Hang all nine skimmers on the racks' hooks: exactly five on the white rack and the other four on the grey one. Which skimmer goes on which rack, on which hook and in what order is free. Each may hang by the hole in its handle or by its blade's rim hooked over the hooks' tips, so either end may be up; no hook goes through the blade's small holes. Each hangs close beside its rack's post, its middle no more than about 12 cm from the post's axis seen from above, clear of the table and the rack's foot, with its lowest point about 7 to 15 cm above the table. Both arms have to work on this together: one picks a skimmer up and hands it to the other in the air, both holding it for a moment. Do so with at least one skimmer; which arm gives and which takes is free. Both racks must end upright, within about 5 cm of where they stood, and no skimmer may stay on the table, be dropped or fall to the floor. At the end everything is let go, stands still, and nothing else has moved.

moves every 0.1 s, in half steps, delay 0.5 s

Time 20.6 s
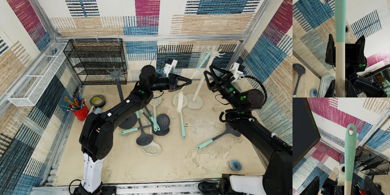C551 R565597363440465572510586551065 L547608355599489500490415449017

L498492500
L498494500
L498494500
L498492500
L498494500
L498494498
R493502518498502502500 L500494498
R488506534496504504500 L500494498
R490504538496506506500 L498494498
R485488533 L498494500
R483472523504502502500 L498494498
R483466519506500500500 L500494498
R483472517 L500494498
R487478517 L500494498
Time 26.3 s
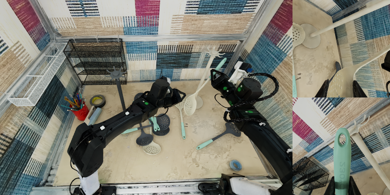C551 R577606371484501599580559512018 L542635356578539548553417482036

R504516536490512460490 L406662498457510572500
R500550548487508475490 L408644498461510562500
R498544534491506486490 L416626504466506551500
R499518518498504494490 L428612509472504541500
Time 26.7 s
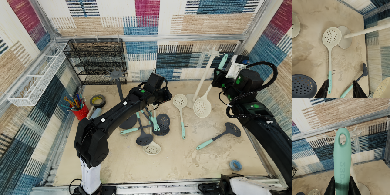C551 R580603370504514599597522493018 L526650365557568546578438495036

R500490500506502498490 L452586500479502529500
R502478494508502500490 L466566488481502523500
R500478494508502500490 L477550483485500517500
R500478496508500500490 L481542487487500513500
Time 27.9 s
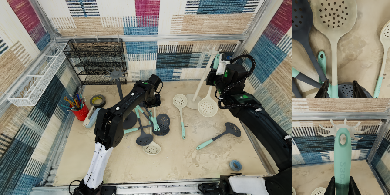C551 R580609378514522597599498486018 L510677371525593525597474500036

R500510502 L502492504
R500510502 L502492504
R500510502 L502494502
R500510502 L502496502
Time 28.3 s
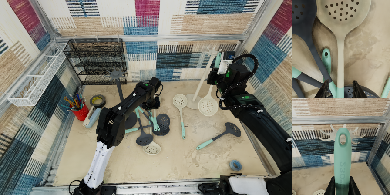C551 R581607377514519597599499486018 L508681369521596521598478501036

R500508502
R500506502
R500504502
R500504502
hold
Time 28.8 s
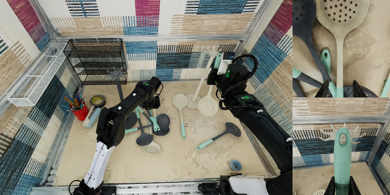C551 R581607377514520597599499486018 L508680370522595521597478501036

hold
R500504502
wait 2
R498508506500498492490 L504502504502500498500
R498512510501498484490 L506506510504500496500
R497514516501498486490 L509512514504500494500
R497512520502498490490 L511520515504502494500
R497506520 L507532512
R497504520 L506544510
R497504518 L504556506
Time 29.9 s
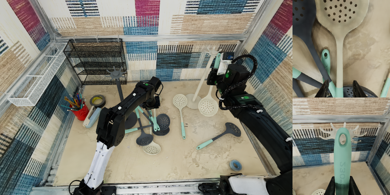C551 R581608377514520597599497486018 L509680370522595522597477501036

R499506518 L502564504492500502500
R495504520504496502490 L502566502492500502500
R489502524506490502490 L502562500492500502500
R491498518508482502490 L502556498492502502500
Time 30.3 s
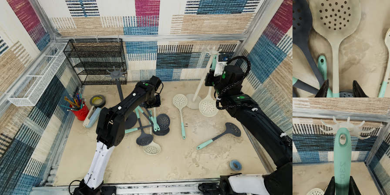C551 R580612380514521597599492487018 L510680373525593526597474500036

R496492510510478502490 L502554496492502502500
R504490504510474502490 L502552494492502502500
R504490500510472502490 L502550494494502502500
R502488498510472502490 L502546492494502502500
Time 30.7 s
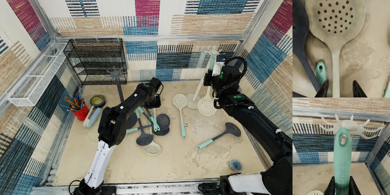C551 R579614383514520597599491488018 L511685375524593526597475500036

R500488496512470503490 L500544492492502502500
R500488494512470503490 L500546490492502502500
R502486494512470503490 L501546488490502502500
R502486494510472502490 L501538488492502502500
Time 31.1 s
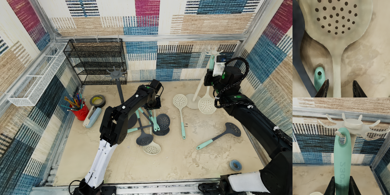C551 R580615385505518598600493496018 L511689376524594525597475500036

R500486494510470502490 L501532488492502502500
R498486496512470503490 L501530488494502502500
R498486500514470505490 L500528490494502502500
R498488502514470505490 L498528490494502502500
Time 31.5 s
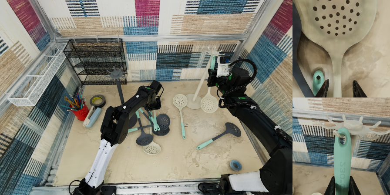C551 R582616385492514599599494509018 L512692376524594525597475500036

R498490502512468505490 L499528488494502502500
R498488502512468505490 L499522488
R498488502512468507490 L500510494
R498486502512468507490
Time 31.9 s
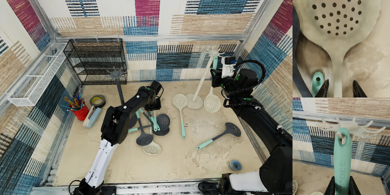C551 R584615385481511598598496519018 L512692376524594525597476501036

R498482500514470509490 L502496502
R498482502512468509490 L502496502500500498464
R498480502512468509490 L502496502500500498464
R500480502510468508490 L502496502500500500485
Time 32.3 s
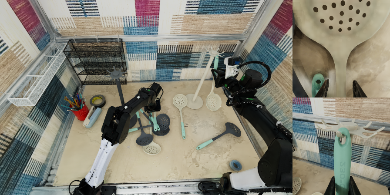C551 R586616386469507595595496532018 L511696375523595522597477501036

R500480502510468508490 L500496502502498500487
R500478502510468508490 L500494502502498500487
R500478502512468509490 L498496502502498500487
R500478502512470509490 L498496502
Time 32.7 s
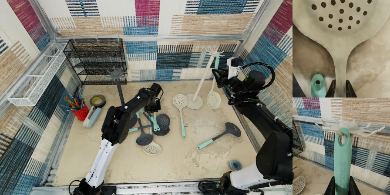C551 R587616387457501590590497543018 L511696374523595521597476500015

R502478500510470508490 L500496502
R504480502508476508490 L500496502
R506484504504482508490 L500496502
R508486506502488506490 L498496502
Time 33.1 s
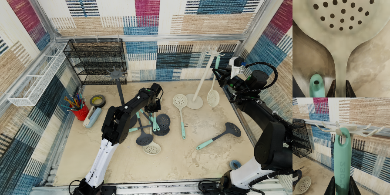C551 R588616388444496583583498556018 L512697374524595521597476500014

R510490508500492506490 L498496502
R512492509498494506490 L498496500
R512492507498496506490 L498496500
R510492504 L498496500
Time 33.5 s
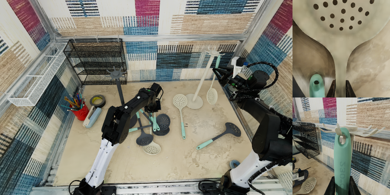C551 R588617389435490575575499566018 L512697374524595521597476500014

R508492504 L498496500
R508492504 L498496500
R510492504 L498496500
R508492504 L498496500
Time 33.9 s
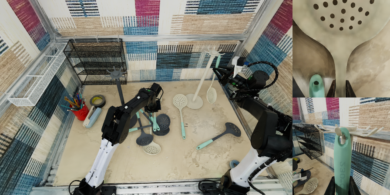C551 R589617390431489572572499569018 L512697374524595521597475500014

R506494502 L498496500
L498496500
L498496500
L498496500
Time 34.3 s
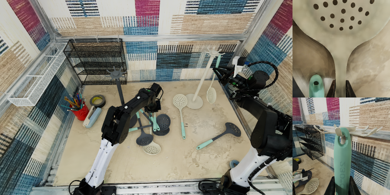C551 R589616390431488571572501570018 L512697374524595521597475500014

L498496500
L498496500
L500496500
L500496500
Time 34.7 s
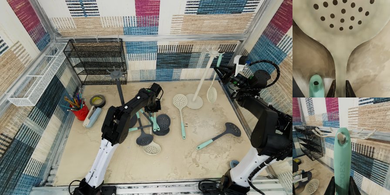C551 R590615391431488571572501570018 L512697374524595522597475500014

L500496498
L500496500
L502496498
L502496498
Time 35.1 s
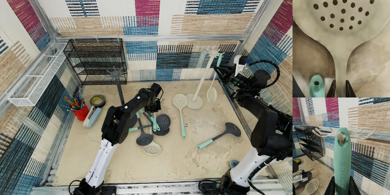C551 R590615391431488571572501570018 L512697375523595522597476501014

L502496498
L500496500
L500496500
L502496500
L502496500
L504496500
L502496500
L502496500
L502496502
L504498502
L504498502
